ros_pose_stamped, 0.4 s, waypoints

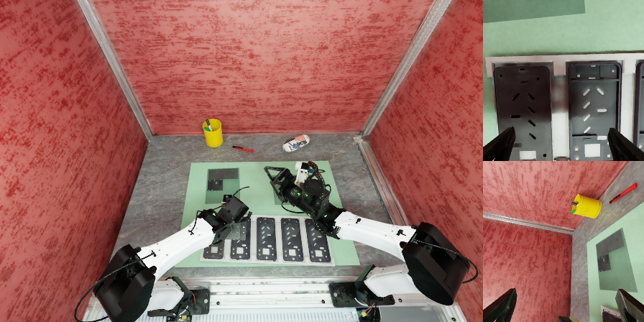R 347 -24 222, 77 62 -15, 4 -29 -96, 94. L 220 138 73, 34 -5 -94, -11 -99 2, 91. Camera -86 87 883, 61 -1 -79, -4 -100 -2
right_pose: {position: {x: 0.3467, y: -0.0245, z: 0.2223}, orientation: {x: -0.720, y: 0.239, z: -0.355, w: 0.547}}
right_gripper: {position: 0.0945}
left_pose: {position: {x: 0.2202, y: 0.1384, z: 0.0728}, orientation: {x: 0.983, y: -0.052, z: 0.173, w: 0.018}}
left_gripper: {position: 0.0914}

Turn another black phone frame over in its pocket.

right_pose: {position: {x: 0.3467, y: -0.0244, z: 0.2224}, orientation: {x: -0.720, y: 0.239, z: -0.356, w: 0.546}}
right_gripper: {position: 0.0944}
left_pose: {position: {x: 0.2412, y: 0.0882, z: 0.0814}, orientation: {x: 0.964, y: -0.030, z: 0.260, w: 0.041}}
left_gripper: {position: 0.0924}
